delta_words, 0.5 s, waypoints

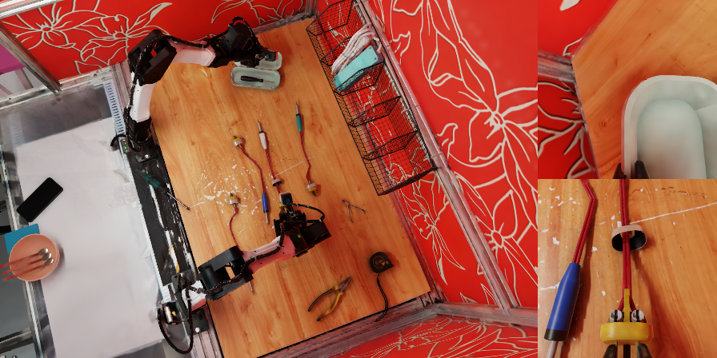R 60 1347 254, -19 68 71, 97 2 23, 14. L -8 1326 840, 67 60 43, -10 65 -75, 5. Camera 1400, 1 97 26, 100 -1 0

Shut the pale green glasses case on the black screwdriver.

R right 0 close 6 L right 2 up 18 near 17 tipaway 25 tipright 3 close 4
